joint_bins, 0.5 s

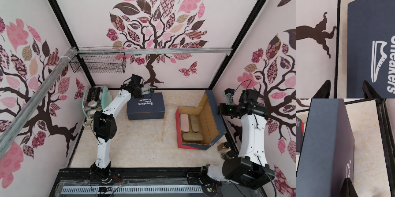R joints -23 81 91 -66 -22 -15, 332 -380 287, 62 15 -77, 3 -99 -17, 0. L joints -20 121 117 -42 3 70, 532 102 203, 62 -27 -73, -77 -7 -63, 46. Camera -102 31 887, 64 2 -77, 4 -100 0

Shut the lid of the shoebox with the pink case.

181 118 109 142 166 167 0 122 112 101 140 127 113 128
